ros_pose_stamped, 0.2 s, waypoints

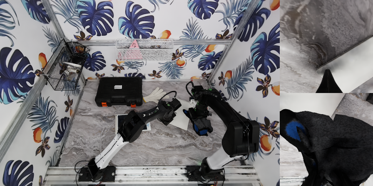R 284 -290 137, -2 -9 -100, 11 -99 8, 36. L 334 -142 18, 17 -23 -96, 59 -76 29, 0. Camera -121 60 897, 63 0 -77, 0 -100 -1
right_pose: {position: {x: 0.2841, y: -0.2899, z: 0.1375}, orientation: {x: 0.997, y: 0.055, z: -0.011, w: 0.043}}
right_gripper: {position: 0.0360}
left_pose: {position: {x: 0.3343, y: -0.1420, z: 0.0180}, orientation: {x: 0.937, y: 0.319, z: 0.042, w: 0.139}}
left_gripper: {position: 0.0000}

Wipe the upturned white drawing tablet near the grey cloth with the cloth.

right_pose: {position: {x: 0.3417, y: -0.2517, z: 0.1377}, orientation: {x: 0.972, y: 0.228, z: -0.028, w: -0.055}}
right_gripper: {position: 0.0000}
left_pose: {position: {x: 0.3233, y: -0.1296, z: -0.0069}, orientation: {x: 0.942, y: 0.316, z: 0.034, w: 0.105}}
